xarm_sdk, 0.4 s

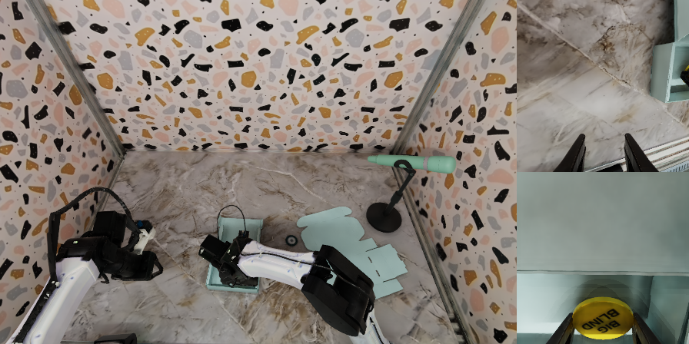R 223 31 22, 20 -1 -98, -6 -100 0, 51. L 201 268 117, 20 -29 -94, -7 -96 28, 33. Camera -74 -29 859, 65 2 -76, 2 -100 -1
right.set_servo_cartesian([223.4, 31.1, 21.5, -180.0, -11.8, -3.2])
right.set_gripper_position(467)
left.set_servo_cartesian([200.5, 268.2, 117.1, 163.2, -12.3, -0.4])
left.set_gripper_position(308)

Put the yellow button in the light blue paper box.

right.set_servo_cartesian([225.4, 33.5, 23.7, -179.5, -12.1, -3.4])
right.set_gripper_position(375)
left.set_servo_cartesian([200.5, 268.2, 117.1, 163.2, -12.2, -0.4])
left.set_gripper_position(312)
